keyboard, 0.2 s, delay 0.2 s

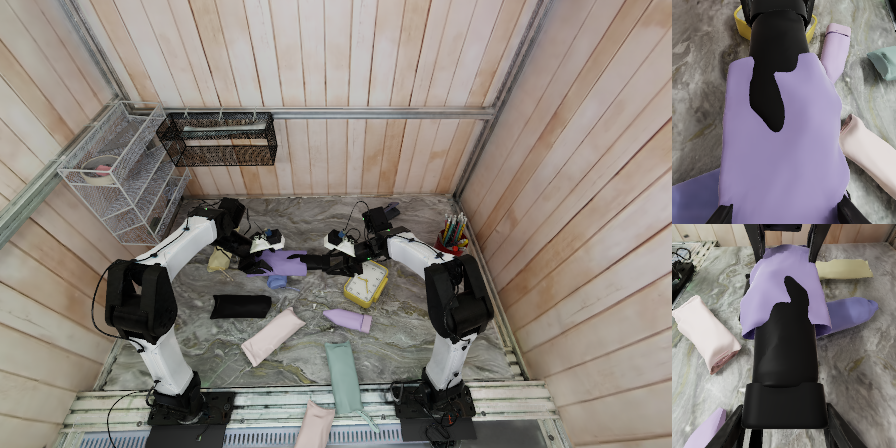R -15 741 461, -86 51 -3, -2 2 100, 52. L -182 737 458, 68 73 -4, 0 -6 -100, 57. Camera 880, 0 77 64, 100 0 0

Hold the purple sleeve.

R> a3 x41 L> d3 x3
